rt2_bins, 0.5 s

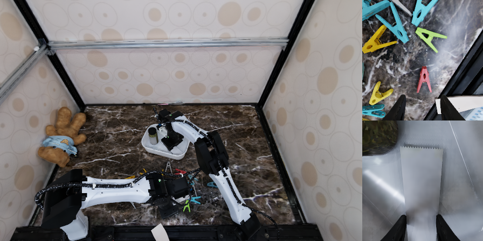R 415 -15 24, 6 8 -100, 67 -74 -2, 41. L 100 -13 66, 4 -11 -99, -92 -38 0, 44. Camera -123 -63 883, 64 0 -77, -1 -100 0

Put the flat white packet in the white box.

0 127 127 121 128 128 128 147 128 128 128 128 128 128 135
